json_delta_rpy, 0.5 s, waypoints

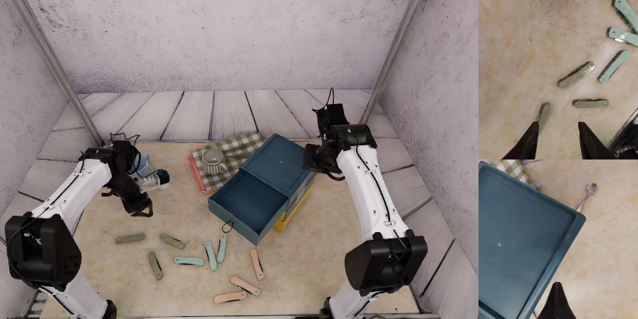R 375 -278 274, 44 2 -90, -18 -98 -11, 0. L 314 232 153, 1 -24 -97, -84 -53 12, 39. Camera -133 -57 890, 66 0 -75, -1 -100 -1

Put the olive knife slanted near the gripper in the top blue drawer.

{"right": {"position": {"x": 0.0, "y": 0.0, "z": -0.3}}, "left": {"position": {"x": -31.5, "y": 99.3, "z": -85.8}, "rotation": {"roll": -3.8, "pitch": -9.8, "yaw": -23.1}, "grip": 0.42}}
